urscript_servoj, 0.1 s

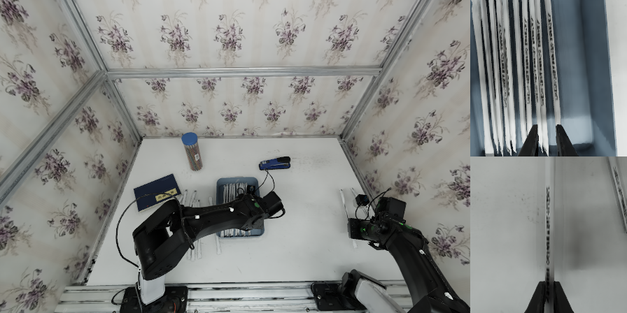R joints -28 59 30 -39 -7 -18, 202 -383 62, 41 -5 -91, -14 -99 -1, 7. L joints -59 110 75 -44 -20 -52, 249 4 54, 38 3 -92, -8 -99 -7, 16. Camera -60 51 789, 65 -1 -76, -2 -100 0
servoj([-0.4939, 1.0242, 0.5211, -0.6804, -0.1179, -0.3135]) # right
rq_move(235) # right
servoj([-1.0330, 1.9177, 1.3078, -0.7726, -0.3436, -0.9027]) # left
rq_move(209) # left

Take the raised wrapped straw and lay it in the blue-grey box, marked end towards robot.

servoj([-0.2479, 1.0040, 0.7292, -0.9559, -0.2189, -0.3719]) # right
rq_move(239) # right
servoj([-0.9625, 1.6561, 1.2804, -0.8427, -0.2669, -0.3485]) # left
rq_move(205) # left
